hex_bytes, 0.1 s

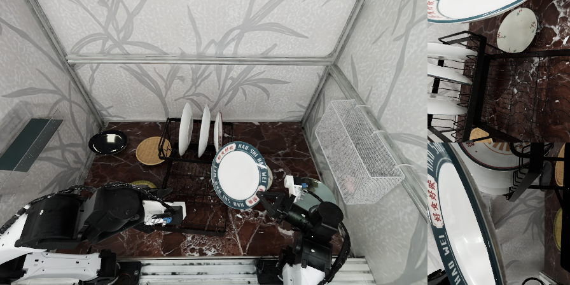R 151 608 284, -82 1 57, 6 100 6, 5. L -111 516 233, 59 57 58, 9 67 -74, 31. Camera 887, 1 78 63, 100 -1 0

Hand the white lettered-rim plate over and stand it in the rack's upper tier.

7A180185875B771827FFF8148497EB8067F68B5A7F
